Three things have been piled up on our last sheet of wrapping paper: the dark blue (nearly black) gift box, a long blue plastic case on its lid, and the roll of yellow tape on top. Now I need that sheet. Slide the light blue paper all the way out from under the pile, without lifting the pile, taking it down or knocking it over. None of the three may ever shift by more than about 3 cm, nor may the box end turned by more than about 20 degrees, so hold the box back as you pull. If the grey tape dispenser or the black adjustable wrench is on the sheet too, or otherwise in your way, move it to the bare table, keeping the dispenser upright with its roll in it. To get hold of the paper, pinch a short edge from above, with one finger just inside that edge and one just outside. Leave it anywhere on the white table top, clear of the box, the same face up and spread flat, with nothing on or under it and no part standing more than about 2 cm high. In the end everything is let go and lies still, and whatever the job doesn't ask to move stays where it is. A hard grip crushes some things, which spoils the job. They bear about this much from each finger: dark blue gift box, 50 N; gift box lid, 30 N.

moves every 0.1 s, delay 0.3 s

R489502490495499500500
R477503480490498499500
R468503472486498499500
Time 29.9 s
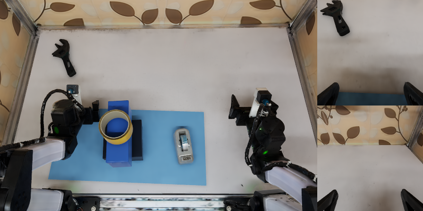C567 R572683338501524597600499500093 L429706345498559580600502501094

R481506479487500499500
R486514479483503498500
R484515477481503497500
R474508471481501498500
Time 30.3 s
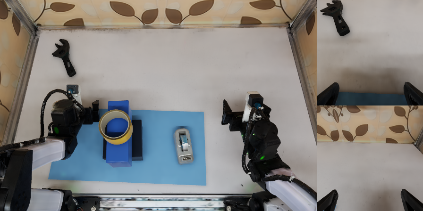C567 R561681331493530595600499508093 L429706345498559580600502501094

R485502479487503499500
R488506478486505498500
R486509475484505497500
R476505471483503497500
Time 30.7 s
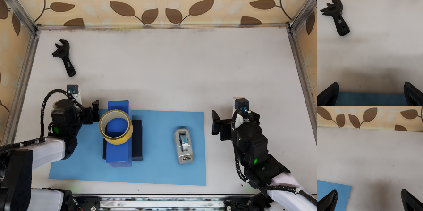C567 R553684325491544589599498511093 L429706345498559580600502501094

R487501480488504498500
R490504478487505497500
R488506475486505497500
R477503470484503497500
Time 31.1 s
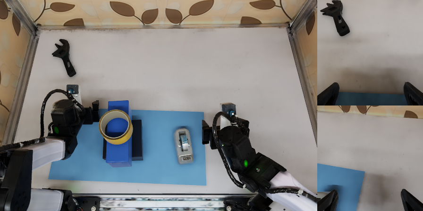C567 R544686317490557582599498514093 L429706345498559580600502501094

R486500479489504498500
R489501478488505498500
R487503475487504497500
R479502472486502497500
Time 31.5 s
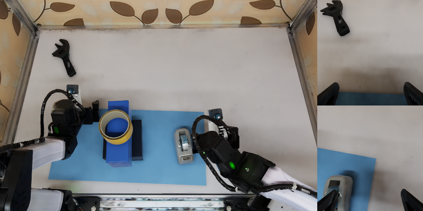C567 R535687309489570571599498516093 L429706345498559580600502501094

R485500478489502497500
R491501480489503498500
R493502481490503498500
R490502482490501498500
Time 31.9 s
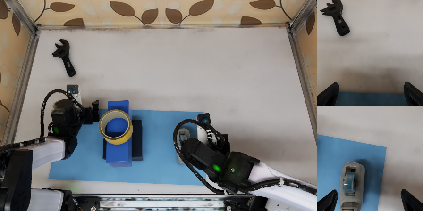C567 R529688303491577563599498516093 L429706345498559580600502501094

R491501484491501498500
R494500486492501498500
R495500488494500498500
R496500489494500498500
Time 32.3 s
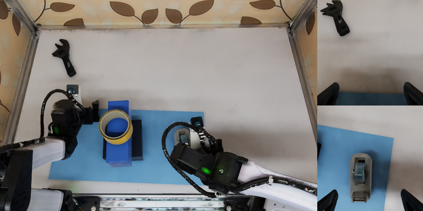C567 R524689298492583555599499515093 L429706345498559580600502501094

R497500490495500497500
R496499490495500497500
R496498490495500498500
R499498492496500498500
